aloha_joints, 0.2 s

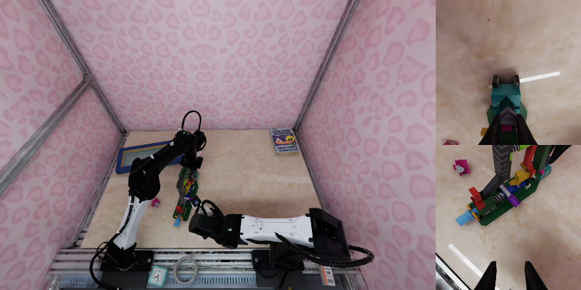R joints 79 74 46 -28 28 29, 140 -9 128, 55 39 -74, 64 -77 7, 32. L joints -31 138 127 -80 2 -18, 394 62 65, -6 0 -100, -22 -98 2, 19. Camera -114 -80 884, 64 1 -77, 0 -100 -2
[-0.545, 2.415, 2.213, -1.396, 0.033, -0.317, 0.20, 1.378, 1.298, 0.799, -0.484, 0.493, 0.504, 0.33]

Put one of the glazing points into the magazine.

[-0.546, 2.430, 2.221, -1.424, 0.025, -0.319, 0.00, 1.378, 1.298, 0.799, -0.484, 0.493, 0.504, 0.34]
